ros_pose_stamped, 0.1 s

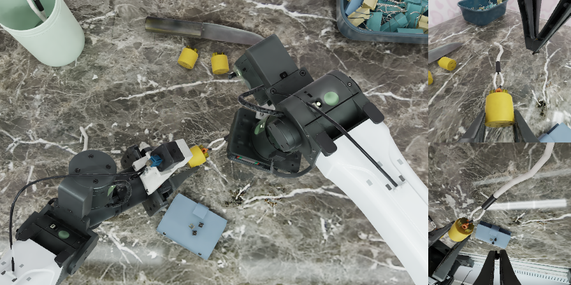R 307 -57 141, -9 29 -95, -28 -93 -25, 7. L 302 32 97, 41 -79 -46, -87 -49 4, 31. Camera 225 4 768, 16 -2 -99, -1 -100 2
right_pose: {position: {x: 0.3068, y: -0.0573, z: 0.1406}, orientation: {x: -0.979, y: 0.133, z: 0.065, w: 0.139}}
right_gripper: {position: 0.0075}
left_pose: {position: {x: 0.3020, y: 0.0323, z: 0.0971}, orientation: {x: 0.742, y: -0.424, z: 0.439, w: 0.278}}
left_gripper: {position: 0.0312}

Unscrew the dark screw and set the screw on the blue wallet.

right_pose: {position: {x: 0.2713, y: -0.0594, z: 0.1408}, orientation: {x: -0.988, y: 0.136, z: 0.013, w: 0.073}}
right_gripper: {position: 0.0012}
left_pose: {position: {x: 0.2956, y: 0.0357, z: 0.1079}, orientation: {x: 0.705, y: -0.468, z: 0.368, w: 0.386}}
left_gripper: {position: 0.0000}
